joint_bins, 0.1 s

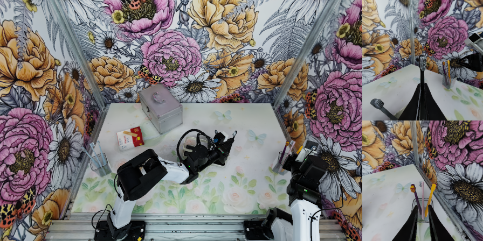R joints -29 36 23 -10 -3 -2, 247 -434 198, 83 -41 -38, -44 -90 0, 21. L joints -57 115 58 62 -1 -1, 305 -160 219, 56 -82 9, -83 -56 1, 7. Camera -140 55 883, 65 0 -76, 0 -100 0

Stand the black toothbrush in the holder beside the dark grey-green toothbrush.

128 128 128 128 128 128 61 128 131 127 133 128 128 0
